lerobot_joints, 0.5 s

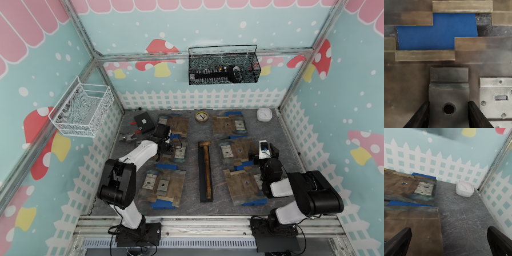R joints 3 89 9 72 8 -13, 358 -313 127, 99 -10 -13, -7 -97 25, 93. L joints -18 101 67 -31 -2 -7, 394 189 77, 41 -8 -91, -16 -99 2, 47. Camera -94 45 906, 61 0 -80, -3 -100 -2
{"right_j1.pos": 2.7, "right_j2.pos": 88.9, "right_j3.pos": 9.3, "right_j4.pos": 72.3, "right_j5.pos": 8.0, "right_j6.pos": -12.9, "right_grip.pos": 99, "left_j1.pos": -17.9, "left_j2.pos": 101.0, "left_j3.pos": 67.5, "left_j4.pos": -31.4, "left_j5.pos": -2.2, "left_j6.pos": -7.2, "left_grip.pos": 50}

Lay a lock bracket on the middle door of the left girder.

{"right_j1.pos": 2.7, "right_j2.pos": 88.9, "right_j3.pos": 9.3, "right_j4.pos": 72.3, "right_j5.pos": 8.0, "right_j6.pos": -12.9, "right_grip.pos": 99, "left_j1.pos": -17.9, "left_j2.pos": 102.6, "left_j3.pos": 67.9, "left_j4.pos": -31.0, "left_j5.pos": -3.4, "left_j6.pos": -8.6, "left_grip.pos": 45}
